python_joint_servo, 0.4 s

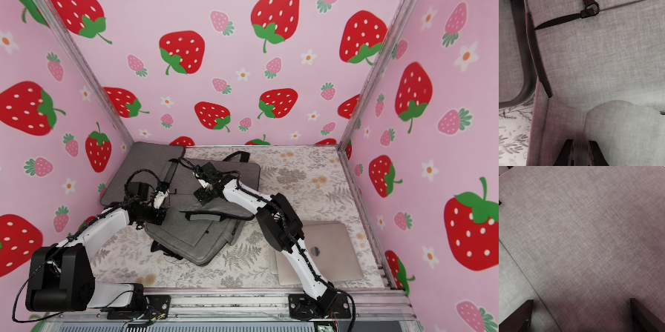R joints 45 131 109 -30 0 -1, 421 112 79, 43 44 -79, 71 -70 -1, 89. L joints 0 82 48 -33 7 16, 314 287 63, 38 -13 -91, -30 -95 1, 12. Camera -92 -88 879, 63 1 -78, 0 -100 -2
right.servo_j([0.791, 2.295, 1.897, -0.518, -0.009, -0.013])
right.gripper.move(0.089)
left.servo_j([0.007, 1.439, 0.838, -0.574, 0.120, 0.282])
left.gripper.move(0.012)

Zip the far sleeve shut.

right.servo_j([0.790, 2.309, 1.891, -0.541, -0.004, -0.018])
right.gripper.move(0.090)
left.servo_j([0.084, 1.489, 0.884, -0.614, 0.217, 0.534])
left.gripper.move(0.008)
